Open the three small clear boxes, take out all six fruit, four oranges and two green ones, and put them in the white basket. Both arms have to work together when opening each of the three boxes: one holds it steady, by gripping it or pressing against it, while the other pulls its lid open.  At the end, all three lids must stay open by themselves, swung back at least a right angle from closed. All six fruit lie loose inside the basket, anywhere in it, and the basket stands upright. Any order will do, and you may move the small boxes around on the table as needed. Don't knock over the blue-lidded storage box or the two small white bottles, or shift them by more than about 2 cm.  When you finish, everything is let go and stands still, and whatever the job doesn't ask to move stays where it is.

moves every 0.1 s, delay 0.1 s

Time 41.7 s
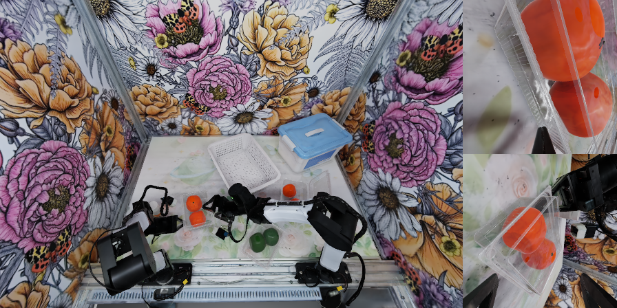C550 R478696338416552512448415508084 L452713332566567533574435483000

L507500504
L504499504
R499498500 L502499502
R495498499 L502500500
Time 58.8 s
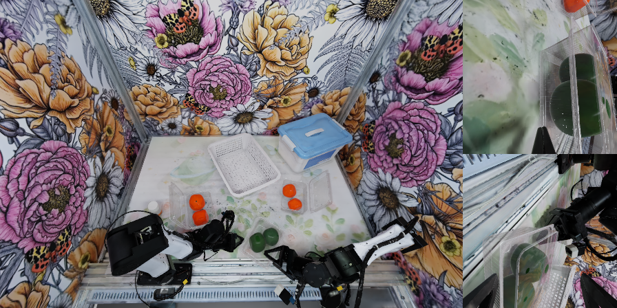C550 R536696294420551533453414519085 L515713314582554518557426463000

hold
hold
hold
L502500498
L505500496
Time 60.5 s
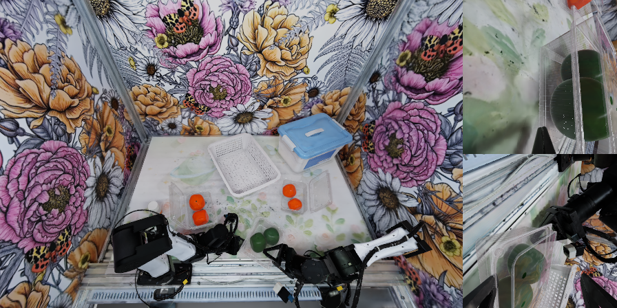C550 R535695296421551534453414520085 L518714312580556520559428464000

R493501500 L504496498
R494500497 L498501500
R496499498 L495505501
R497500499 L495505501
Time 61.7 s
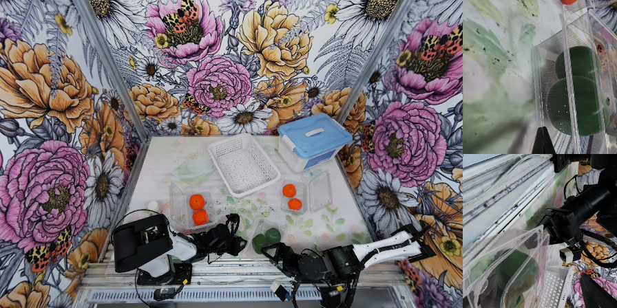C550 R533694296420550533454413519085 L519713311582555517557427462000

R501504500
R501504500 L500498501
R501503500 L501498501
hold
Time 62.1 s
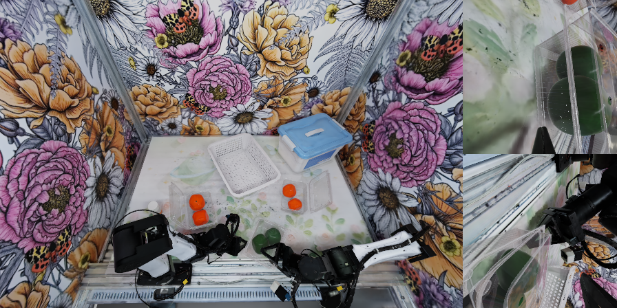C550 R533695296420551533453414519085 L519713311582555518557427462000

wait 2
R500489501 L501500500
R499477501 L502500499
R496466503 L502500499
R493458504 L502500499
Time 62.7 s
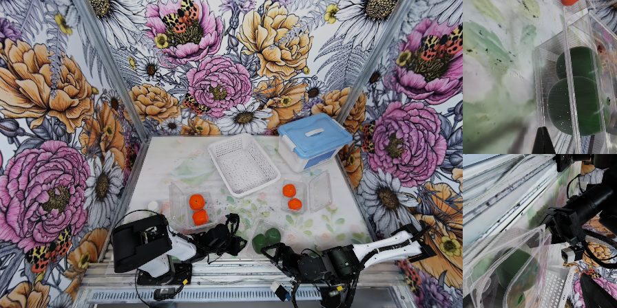C550 R533692296421551533453414519085 L519713311582555518557427462000

R489459508 L502500499
R487462509 L502500499
R482465510501497499500 L488495503
R478466510500496500500 L474491506
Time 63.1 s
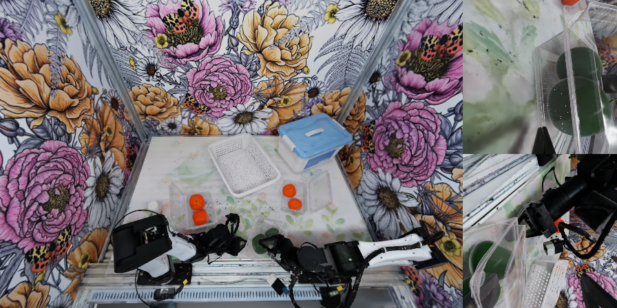C550 R529681301422551537453414521085 L518713311582555519557428462000

R482474505500495501500 L474492505
R478473506500495502500 L470494503
R473471508500494504500 L466499499497504503500
R477473508500496504500 L471502497496504503500
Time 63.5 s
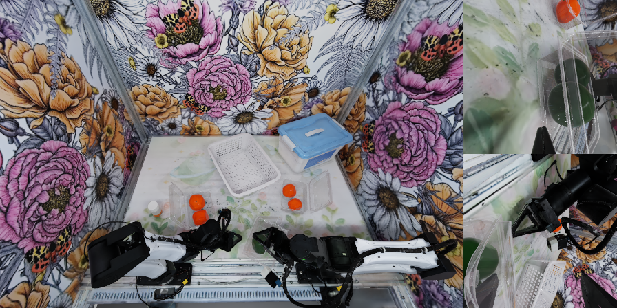C550 R524677305424554536450416521085 L509707316582551524557427462000

R472475510501496505500 L474503494496505503500
R471476510501495505500 L476506492495506504500
R474475510501496506500 L480507492495505504500
R473476510501496506500 L488506490496505503500
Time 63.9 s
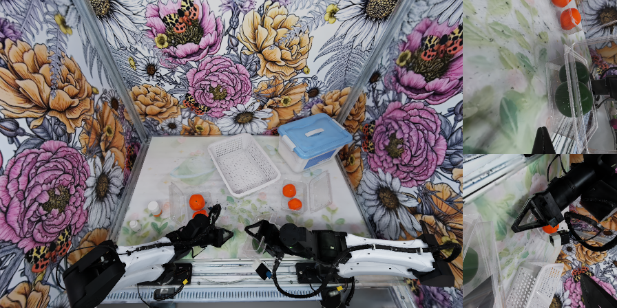C550 R517675310425556536449417522085 L501705319582551525557427462000

R476481508501496506500 L496510487495506503500
R476479509501496506500 L498508490496505502500
R479480507501497506500 L499505492497504501500
R482481506501497506500 L500504493497503501500
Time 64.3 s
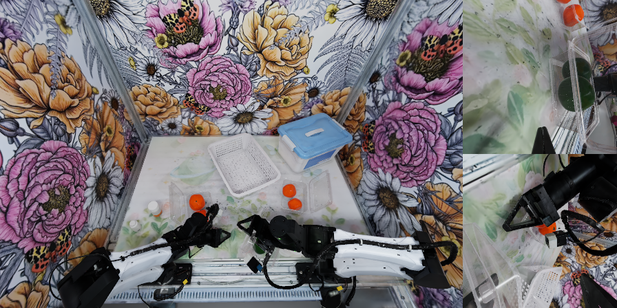C550 R511675313425556534448417522085 L500706317582553521557427462000

R484482505501497506500 L500503495498502501500
R485484505501497505500 L500502497
R485484505501497505500
R485484504501498505500
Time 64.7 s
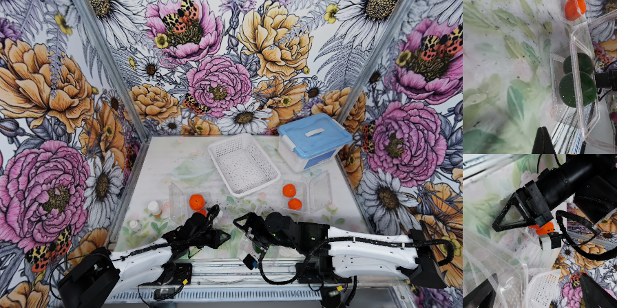C550 R508675314424555534449417521085 L500707316582555519557427463000

R486484505501498505500
R487484504501498505500
R489483503501498505500
R491483502501498504500
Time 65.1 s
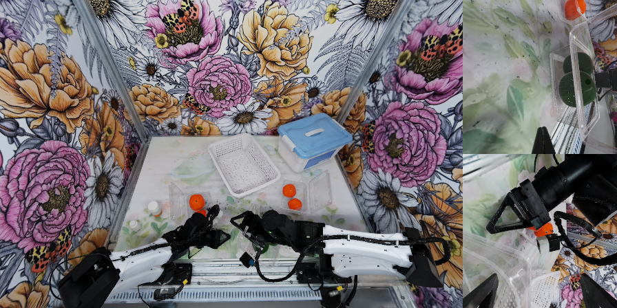C550 R506676316424555534449417522085 L500707316582555519557427463000

R493483501501498504500
R494484501501498504500
R495485501501498504500
R495485501501498504500
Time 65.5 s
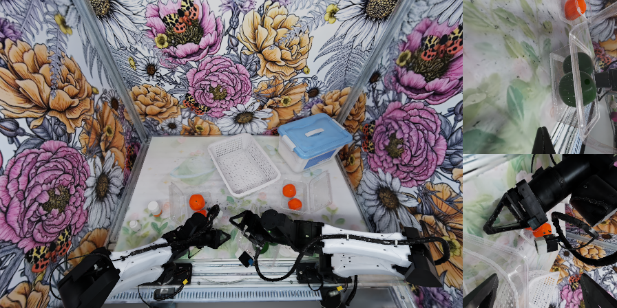C550 R506675316423554533450416521085 L500707316582555519557427463000

R495487500501499503500
R496491499
R498496499
hold
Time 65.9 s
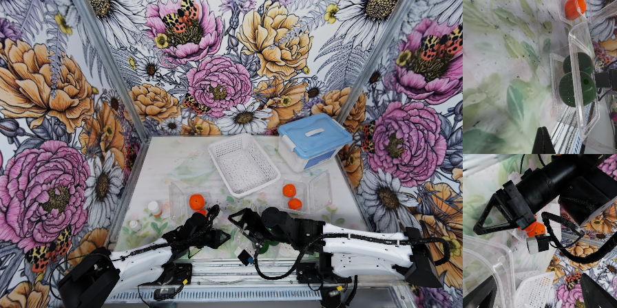C550 R504671316421552533452414520085 L500707316582555519557427463000

hold
hold
R508499496 L497486505502503503500
R515496493 L494472510504505506500
R522494489 L493458514506508508500
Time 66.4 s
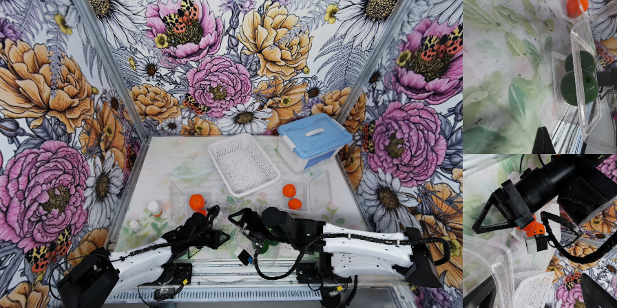C550 R505670316421551533453414520085 L499706317580557519559429462000

R520497490 L496464509506509506500
R526506505498505498500 L494472500504511509514
R531514520496511497500 L492476494502512512509
R537516530494514497500 L493465498504513513507
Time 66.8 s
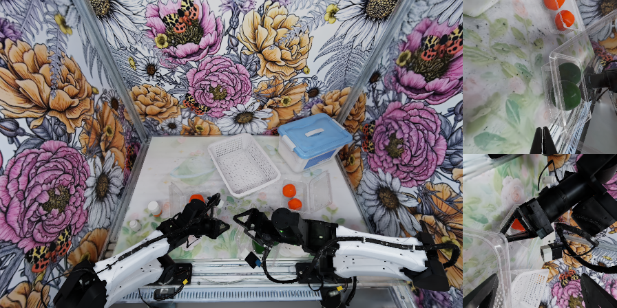C550 R510665316419547535457412520085 L498694321577561518561437452011

R530515523494511497500 L496469499504510509500
R529516520492511498500 L496472495504511510511
R531518519491512498500 L496475492504512512511
R535518523490514499500 L498468494505512513506
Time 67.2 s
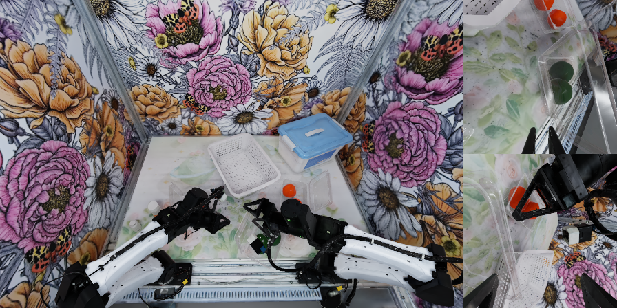C550 R519665325424547545462412528085 L498683323573567514561445443019

R537517524489517500500 L502461494509513513512
R537519523488518501500 L503463490510514515512
R530520516488514500500 L500474490508511514507
R531521515487516501500 L502476489509512516512
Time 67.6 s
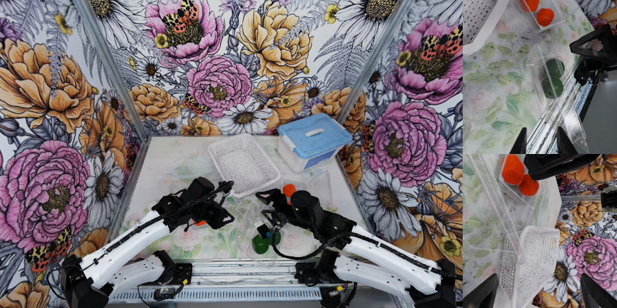C550 R530665335432548556471413540085 L502669322568572512557458429031

R532520515486518502500 L503477486510512517512
R535520517485521503496 L510475483511515518518
R535521516485523504500 L512476483513515518512
R533521513484523505500 L512485484513515519518
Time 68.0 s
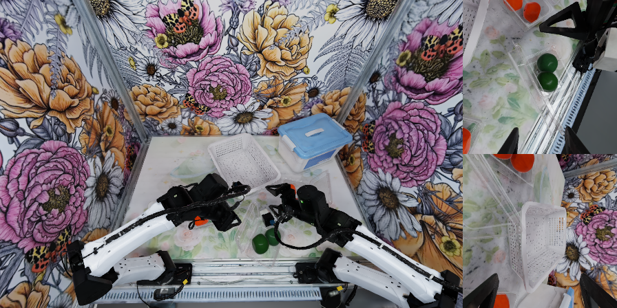C550 R539666342442551563484417553081 L507661316559580510549474417053

R532521512484525505500 L512493484514515520512
R532521511485526505500 L513501485514515519514
R531520510485527506500 L514505486514515519508
R530520509485528506495 L516512488514515518500
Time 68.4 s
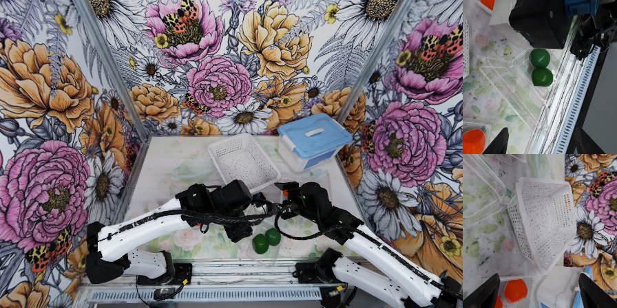C550 R546669346452555568502423564081 L515660309546588510535492406071

R530519508485528506495 L517517490514516517500
R528518506486528506500 L517526493514516517500
R527515505487528506500 L517530496514516516500
R522510503490522505500 L513522500511512511500
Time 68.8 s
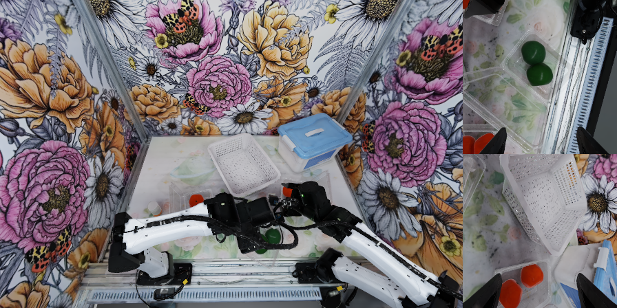C550 R552674348465562570522433570077 L521669304531594513517508402071

R520509502492521505500 L513522503510511509500
R520509501492521505500 L514525505510511507500
R519510501492521504500 L515532503510512509500
R518510501492520504500 L514541504509512510500
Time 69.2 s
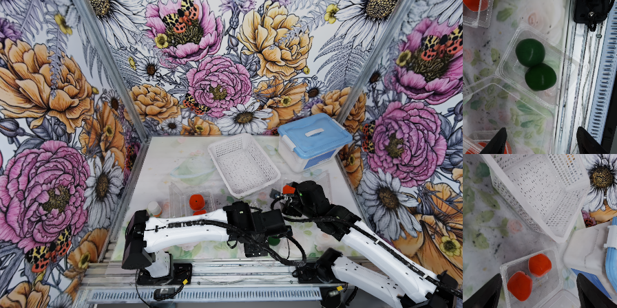C550 R556675349474565571538439570077 L526677305524595518504517402071

R517510500492520504500 L512544506508511510500
R517509499492520504500 L511544508508511509500
R515507499494517503500 L509531506506508506500
R516509499493519503500 L507516504505506503500
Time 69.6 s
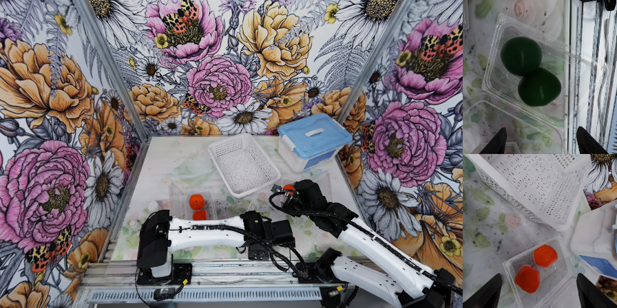C550 R558677350481569570551446567077 L528692306516596521491522403071

R518511498492522504500 L504504502503503501500
R519512498490526505495 L502500501503502501500
R519513497490528506495
R519513496490529506500
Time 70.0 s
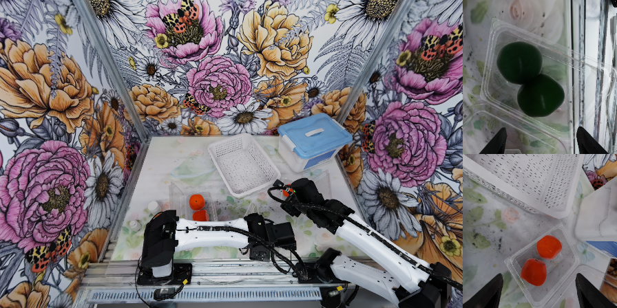C550 R561680350491574567566455560072 L530692306517596522489524404071

R520514495490530506500 L499501501
R520513495490530506500 L499501501
R520513495490530506500
R519513495490530506500
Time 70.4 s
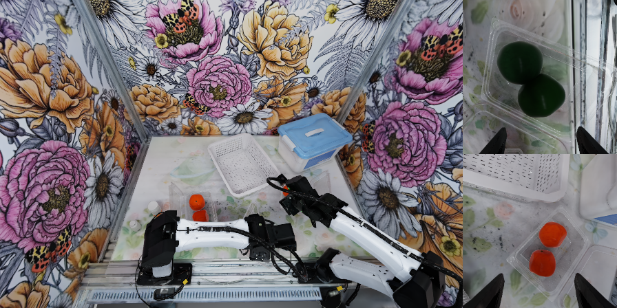C550 R563683350500580560582466545072 L530693306516596523488525404071

R519513494490531505500
R519513494490531505500
R519513494490531504500
R520513494490531504500
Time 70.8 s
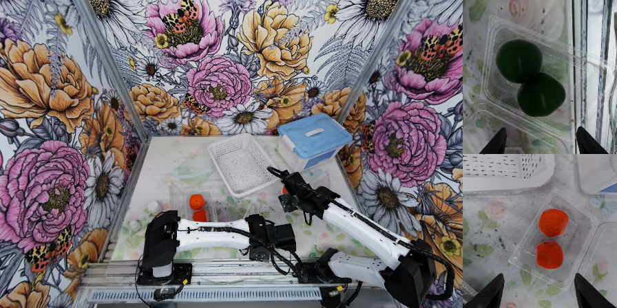C550 R565686350509586551594476524072 L529693306516596524488526404071

R519513494490530504500
R517513493490530504500
R515514492489529505500
R514514492489528504500
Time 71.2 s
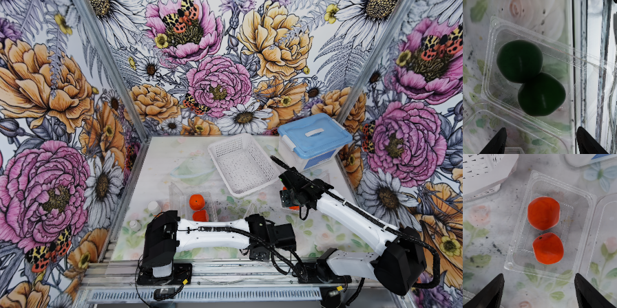C550 R568689352516590541599483500072 L529693306516596524488526404071

R513513492489526504500
R512510491491521503500
R511509491491521502500
R511510491490521502500
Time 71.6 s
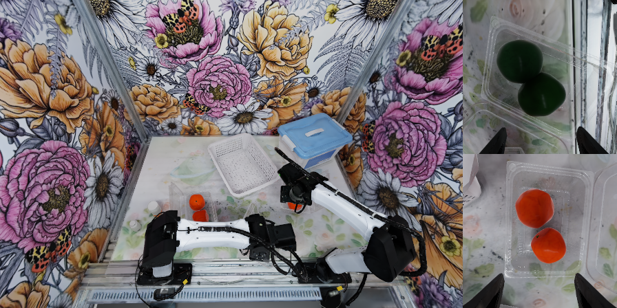C550 R569692352518593531597488479072 L529693306516596524488526404071

R511510492490519501500
R511508490492514500500
R510505488494508499500
R509503488495505498500
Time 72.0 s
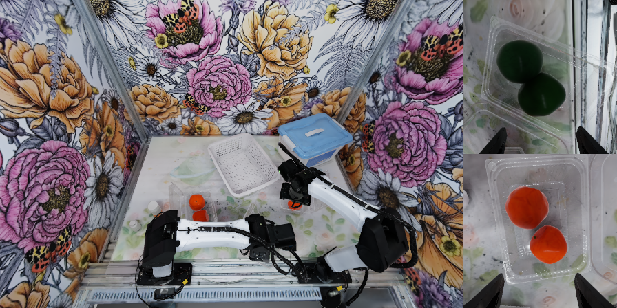C550 R570693353518595525594491467072 L529692306516596524488526404071

R509502489495504497500
R509502489495503497500
R509502489495503496500
R508502491496502497500
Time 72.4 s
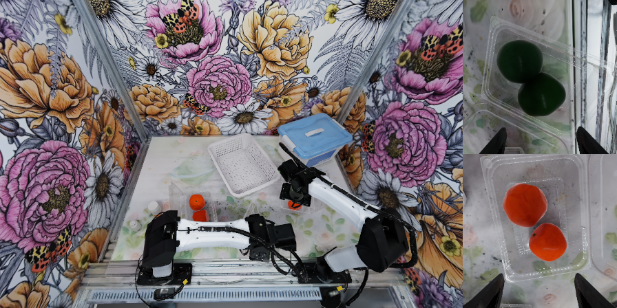C550 R570694352519596522593490465072 L529692306516596524488526404071

R506501494497501497500
R504501497
R503501499
R502500501
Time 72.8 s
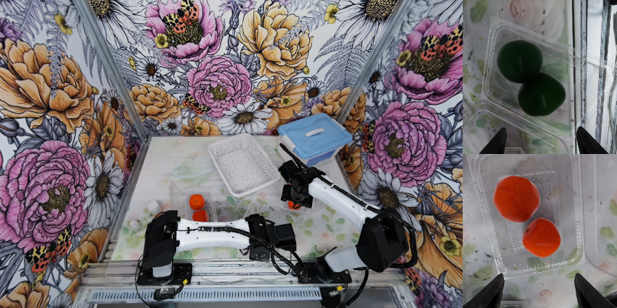C550 R571694350520596520593488465072 L529692306516596524488526404071

R501500502
R501500502
hold
hold
hold
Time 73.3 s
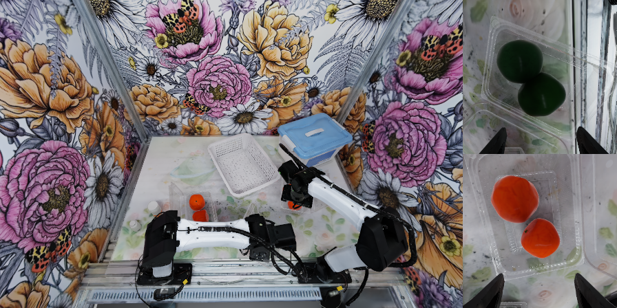C550 R572694350521596520593487465072 L529692306516596524488526404071

hold
hold
L500509502499505499509
L501517505499509500509
L500526506499514500513
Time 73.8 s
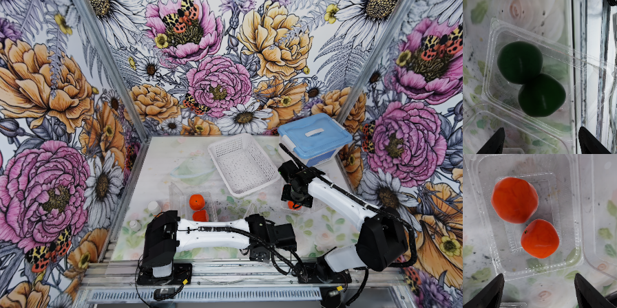C550 R572694351521596520593487465072 L530694306517596523485526405080

L499529508499516500509
L503536509500513500505
L508540509500508499500
L510538507500505498500
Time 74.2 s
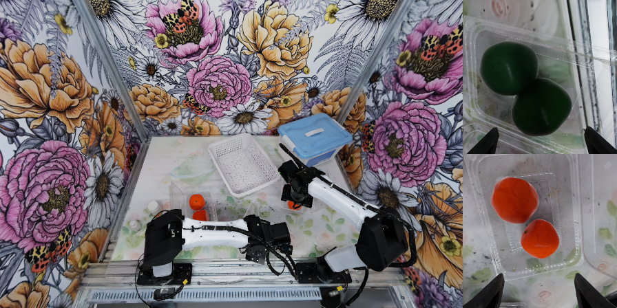C550 R572694351521596520593487464072 L530703309518596522473526407088

L508533507499503498500
L506522506
L505515505
L502513503
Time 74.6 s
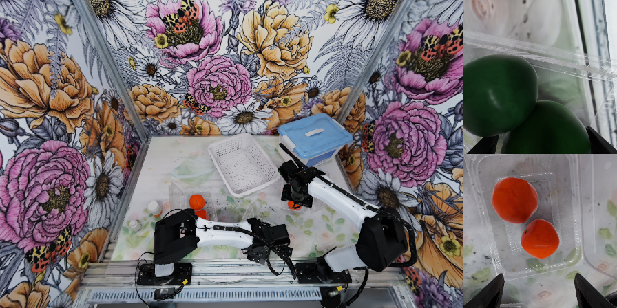C550 R572694351521596520593487465072 L533711311520596522472527408088

L499512502
L497512502499500501460
L496512501498500501460
L495511501498500501463
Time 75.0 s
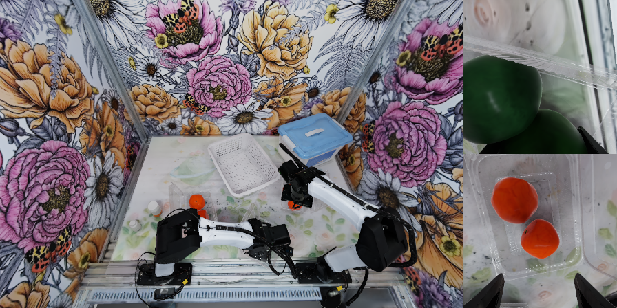C550 R572694351521596520593487465072 L534712311521595522472527408065

L494510501498500501469
L494509501499500501469
L494509501499500502469
L494507501
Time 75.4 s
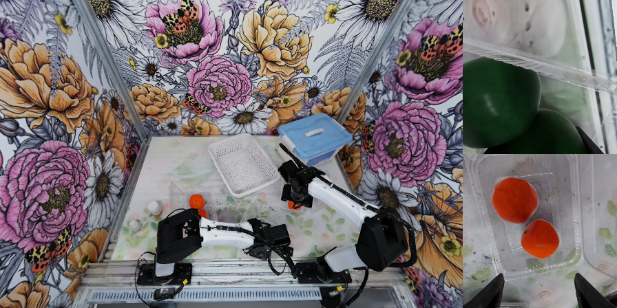C550 R572694351521596520593487465072 L534712311521595521472527408065

L493505501
L493490501
L493476501
L494452501
L496430501
L498419506498500492490
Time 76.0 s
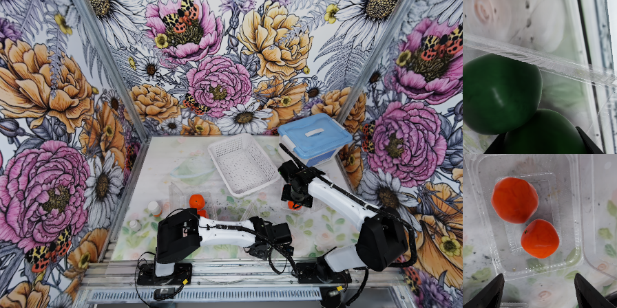C550 R572694351521596520593487465072 L535705311518596521471526408065

L494418511496499486490
L489426517495498483490
L492431520494498481490
L496435522495499478490
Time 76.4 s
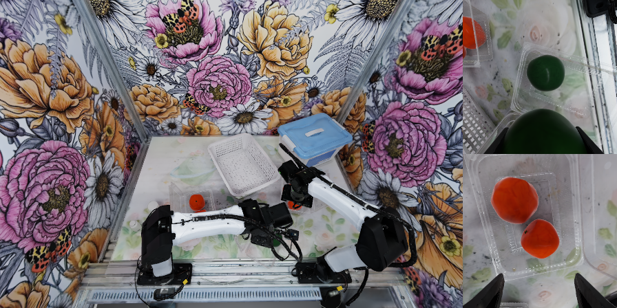C550 R572694351521596520593487465072 L534682318533592519479527406065

L499436524496499476490
L499441529497497475490
L501443534498496473490
L502453537499494474490
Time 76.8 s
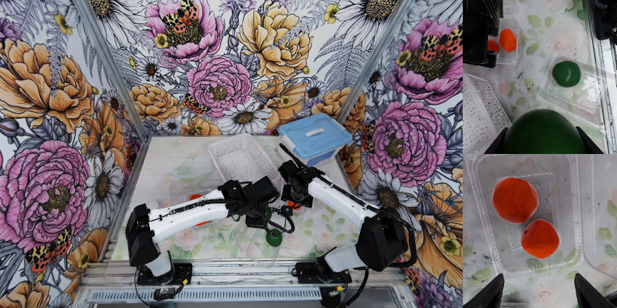C550 R572694351521596520593487465072 L532668328549585518491526404065

L503461539500494476490
L504469534500495479490
L502481534499494482490
L501489535498493484490
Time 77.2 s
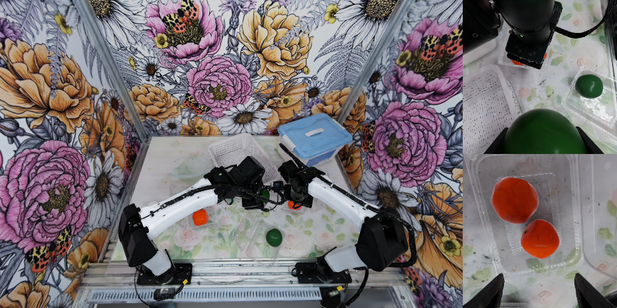C550 R572694351521596520593487464072 L531662342561576523505526403065

L500495536498492486490
L501500539497492488490
L503507540496492490490
L502512539495492491490
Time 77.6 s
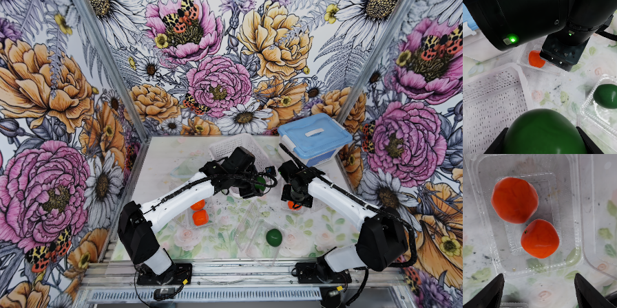C550 R572694351521596520593487465072 L529663355564571528516522404065

L502512539495492492490
L502510539495492492490
L502509538496492493490
L504507540496492494490
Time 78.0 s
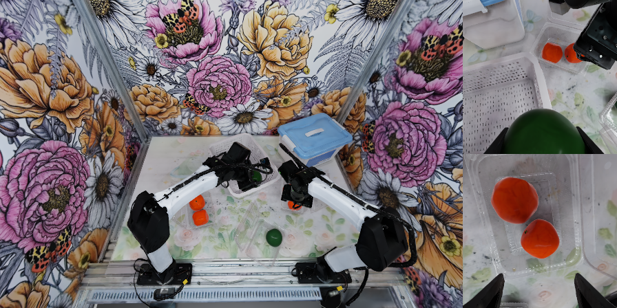C550 R572694351521596520593487465072 L527672367562573528526515405065

L504504541496492494490
L505503541497492494490
L503506540496492495490
L502509539495492496490
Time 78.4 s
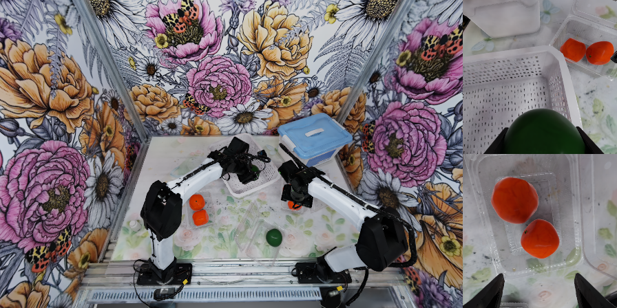C550 R572694351521596520593487465072 L526678379560575530535510407065

L503508537495493496490
L501504525495494497490
L501504519495495498490
L501502515495496498490
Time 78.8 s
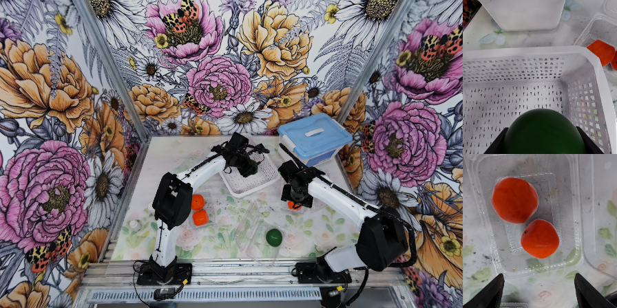C550 R572694351521596520593487464072 L527683389557576531541505409065

L502502517496496498490
L500504515496496498490
L499503513496497499490
L499501510497497499490
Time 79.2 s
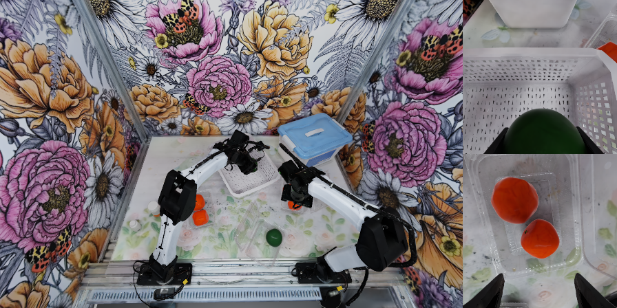C550 R572694351521596520593487465072 L527686393556577530544503410065

L500499510497498498490
L499500509497497498490
L499501510497497498490
L499501509497498498490
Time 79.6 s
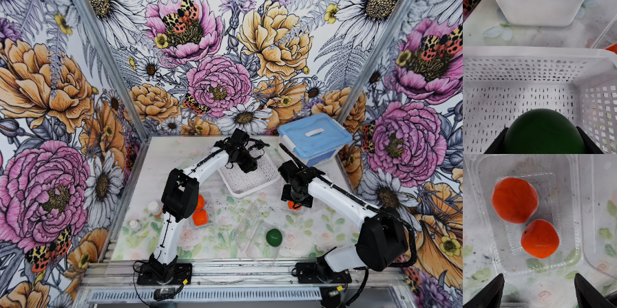C550 R572694351521596520593487465072 L527687396555578530546502411065

L500499506498498498490
L501497504
L501496502
L501495502
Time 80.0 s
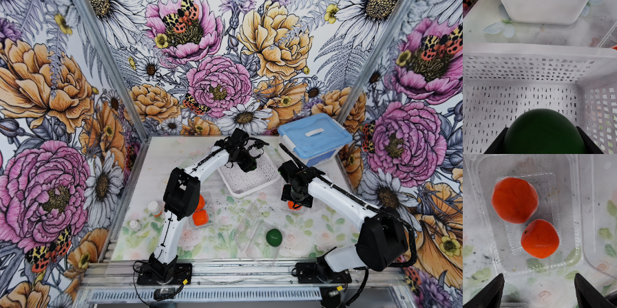C550 R572694351521596520593487465072 L526688397554579529546501411065

L501495502
L501495502
L501495502
L501496502
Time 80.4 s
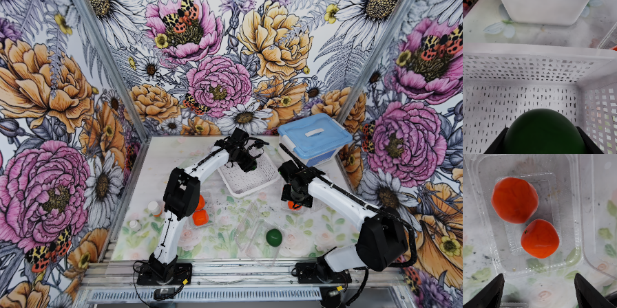C550 R572694351521596520593487465072 L527687397555578529547500412065

L500498501
hold
hold
hold
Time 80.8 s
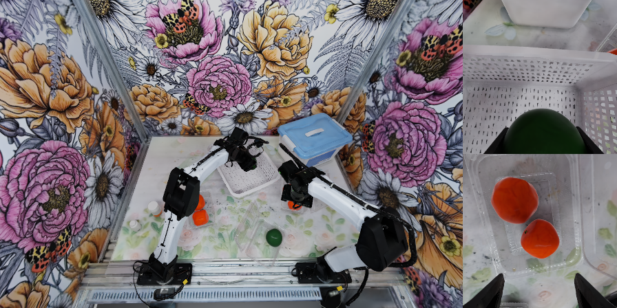C550 R572694351521596520593487465072 L527687398556578529547499412065

hold
R504513503 L500515500
R507525507 L500530500
R510537510 L500545500
R508531507 L500536500
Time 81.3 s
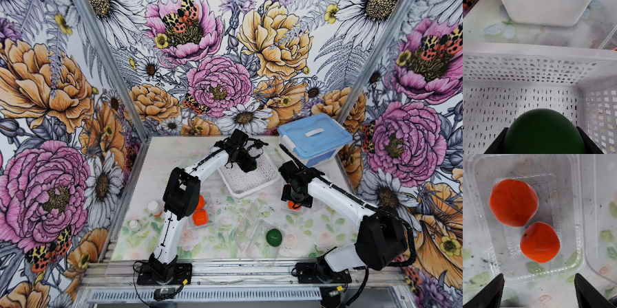C550 R574699352522596519592486464072 L526693397555578528547498412065

R505530509 L502534503
R504530511503499502500 L502534504
R505529509 L502532502
R505528507 L501533501
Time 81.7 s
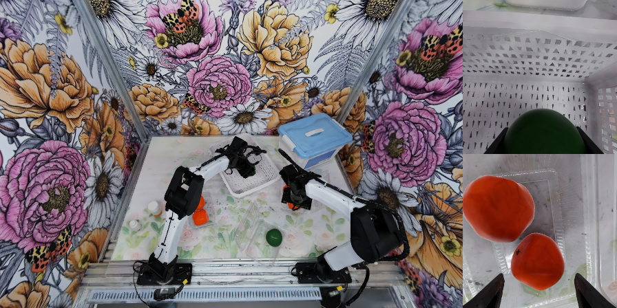C550 R576708353523596518592485464072 L526703397555578528547499412065

R503524508 L501529501
R502521507 L501521501502500500526
R502518504 L501516501501500500526
R502514503 L501510500501500500522
